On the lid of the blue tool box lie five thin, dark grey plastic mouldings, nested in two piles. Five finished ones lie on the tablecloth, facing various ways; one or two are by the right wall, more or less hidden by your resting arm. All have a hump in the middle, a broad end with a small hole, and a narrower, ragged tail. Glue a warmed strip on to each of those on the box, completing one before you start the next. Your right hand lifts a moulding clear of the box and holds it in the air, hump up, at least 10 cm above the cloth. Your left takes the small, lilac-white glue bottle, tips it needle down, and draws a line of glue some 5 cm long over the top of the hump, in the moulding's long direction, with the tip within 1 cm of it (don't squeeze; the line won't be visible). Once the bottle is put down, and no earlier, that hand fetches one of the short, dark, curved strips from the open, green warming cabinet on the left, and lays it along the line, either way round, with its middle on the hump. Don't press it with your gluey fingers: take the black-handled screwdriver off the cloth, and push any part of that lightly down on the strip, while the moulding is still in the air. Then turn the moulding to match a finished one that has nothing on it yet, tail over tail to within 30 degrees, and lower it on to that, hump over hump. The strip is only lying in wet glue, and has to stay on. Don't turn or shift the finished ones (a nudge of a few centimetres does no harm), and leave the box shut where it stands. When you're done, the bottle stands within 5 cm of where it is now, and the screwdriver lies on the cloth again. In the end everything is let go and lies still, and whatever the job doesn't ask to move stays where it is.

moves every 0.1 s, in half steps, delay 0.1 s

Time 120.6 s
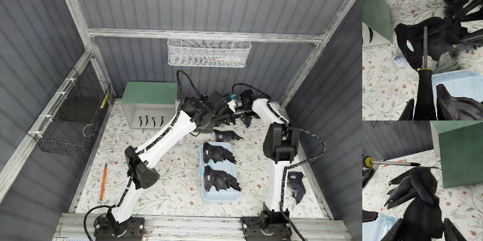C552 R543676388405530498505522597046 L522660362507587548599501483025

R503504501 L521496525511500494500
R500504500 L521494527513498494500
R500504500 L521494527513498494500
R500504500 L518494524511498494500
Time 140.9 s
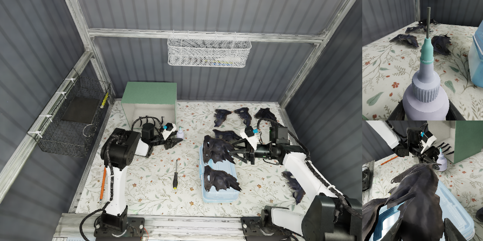C552 R557674342412537529539524589046 L502706382592521534535499406043

R501452516497514478490 L494490502493498498500
R494464527502526461490 L496504501494500500500
R490486535501534451490 L496508501
R482504529499538450490 L496506501
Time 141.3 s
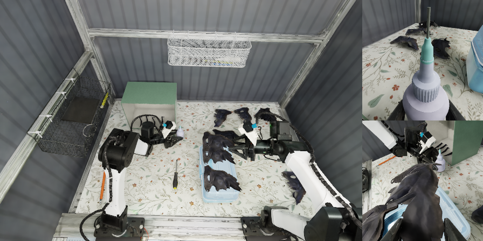C552 R554667343416544531543519588046 L502704381592521534535497407043

R481504533502540453490 L497504503
R480500536505544458490 L497502503
R478494536509546463490 L497502503
R477488541514550466490
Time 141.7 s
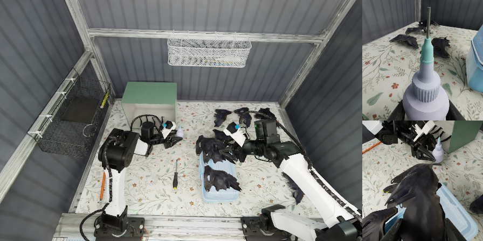C552 R545669341430562536553512584046 L502704381592521534536495407043

R476484543517552469490
R473480547524558471490
R468480550527562474490
R456480546533564479490
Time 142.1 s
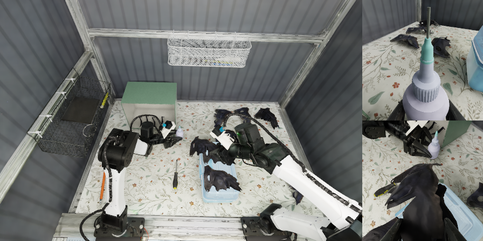C552 R536670340446571546565500576046 L501704382592521534536495407043

R446476542537564484490
R441472538541558491490
R441468534541554497490
R450470533540550502490 L484500495460492498500
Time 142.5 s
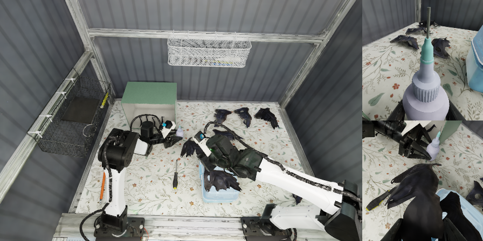C552 R523674338463571559574484565046 L502704382592521534535496407043

R453468530540544506490 L469498487421484496500
R461470529537540509490 L453458490402476490500
R467470528535536510490 L446412494403470485500
R471468528533536512490 L452390494412470482500
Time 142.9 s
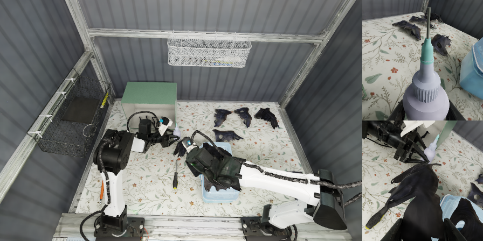C552 R514676336472565570581476554046 L496703382590530533542466416043

R473466528533534512490 L460396488416474481500
R475468527534534514490 L472418473412478480500
R477468526533532517490 L478434463407480478500
R479470526533532519490 L487438454402482477500
